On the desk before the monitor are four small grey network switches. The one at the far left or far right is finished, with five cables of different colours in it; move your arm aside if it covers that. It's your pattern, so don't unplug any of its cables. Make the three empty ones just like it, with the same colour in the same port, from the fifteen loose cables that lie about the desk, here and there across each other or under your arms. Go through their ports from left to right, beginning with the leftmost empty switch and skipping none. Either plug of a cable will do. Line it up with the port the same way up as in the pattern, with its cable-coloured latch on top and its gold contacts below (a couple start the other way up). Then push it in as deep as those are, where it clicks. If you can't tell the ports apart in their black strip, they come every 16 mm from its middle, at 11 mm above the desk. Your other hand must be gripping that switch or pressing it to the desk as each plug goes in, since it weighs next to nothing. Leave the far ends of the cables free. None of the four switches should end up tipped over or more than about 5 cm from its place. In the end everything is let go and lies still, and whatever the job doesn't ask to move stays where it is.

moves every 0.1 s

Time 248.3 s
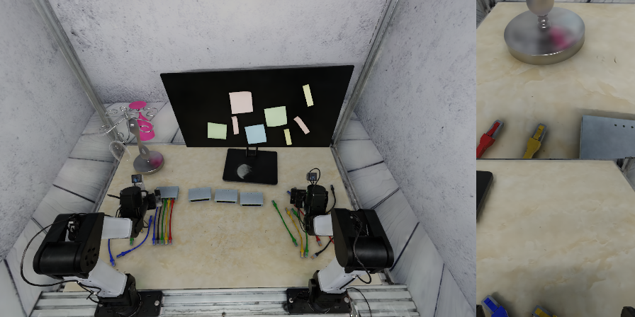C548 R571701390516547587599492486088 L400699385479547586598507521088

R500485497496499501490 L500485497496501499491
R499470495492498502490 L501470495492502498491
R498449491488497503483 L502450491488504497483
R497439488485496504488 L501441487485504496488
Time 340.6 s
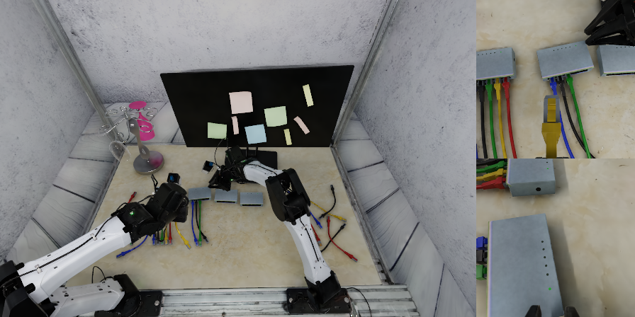C548 R464708399422562506507500600015 L446673355503573569600503492006

L526496490505487500495
L527498492506487499495
L525504496506488499495
L523510499506488499495
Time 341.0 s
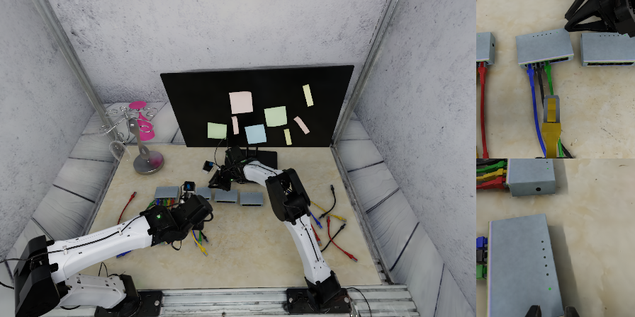C548 R464708399422562506507500600015 L459680350497573568600505498006

L516516506506489498495
L514519513507490497495
L508521519508491497495
L502528521507493498495
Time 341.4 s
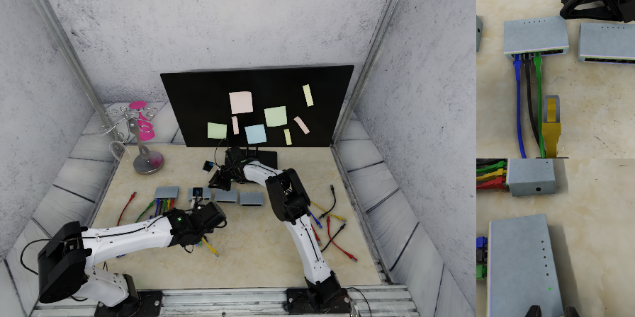C548 R464708399422562506507500600015 L463690352493573568600505505006

L498531522506494499495
L496529525507494498495
L499527528507495498495
L500526528507496498495
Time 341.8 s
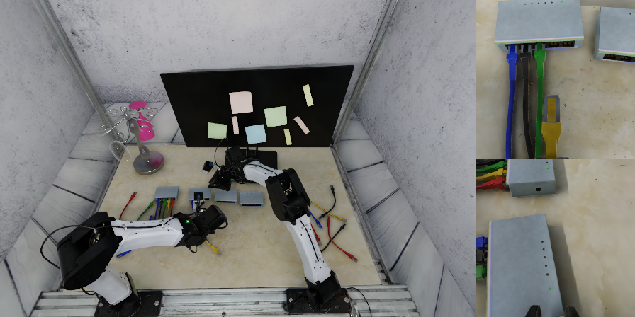C548 R464708399422562506507500600015 L462704357489573567599505512006

L502515522506497499495
L502510522506499499495
L502506522505500499495
L499507522504500500495
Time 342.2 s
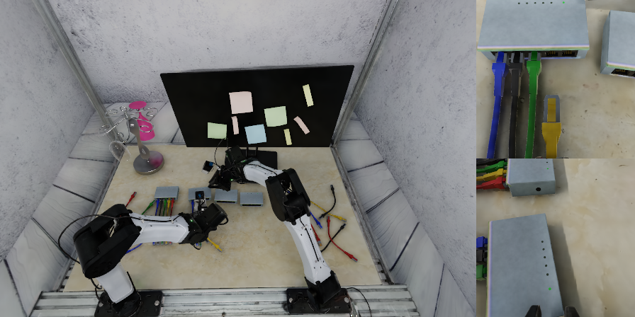C548 R464708399422562506507500600015 L462710363488571569599503514006

L498507518503500501495
L500503515503501501495
L500500514503501501495
L500498514
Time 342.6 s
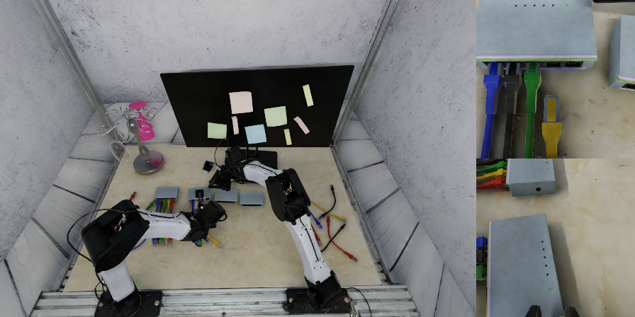C548 R464708399422562506507500600015 L461713367488571569599502515006

L500498514
L501497514
L502495514
L503493514
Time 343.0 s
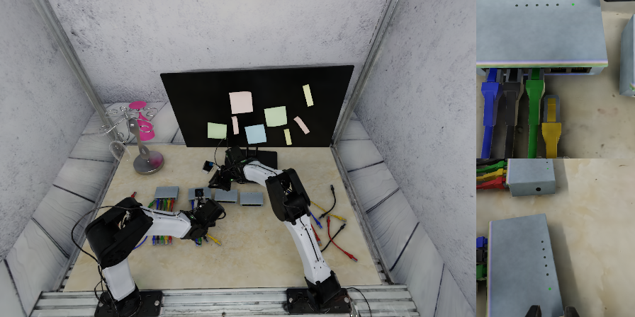C548 R464708399422562506507500600015 L460715369487571569599503515006

L504492513503501500495
L504491510
L504491508
L503491507
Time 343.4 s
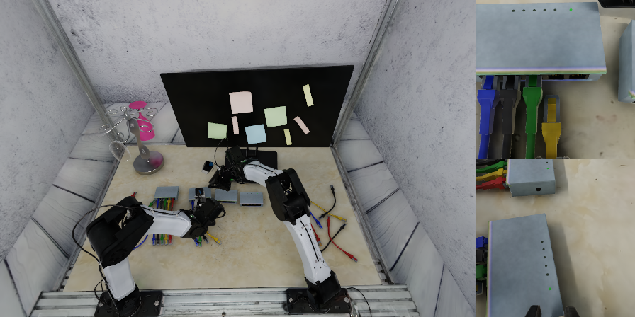C548 R464708399422562506507500600015 L460715370488571569599503514006

L503491507
L503491507
L502492506
L500495504
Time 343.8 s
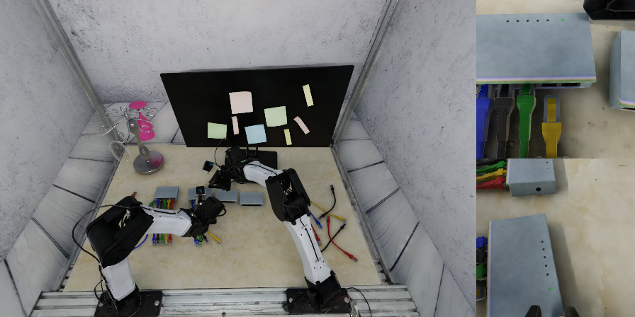C548 R464708399422562506507500600015 L461713372489571570599502513006

L498497502
L498497502
L498498502
L499498501
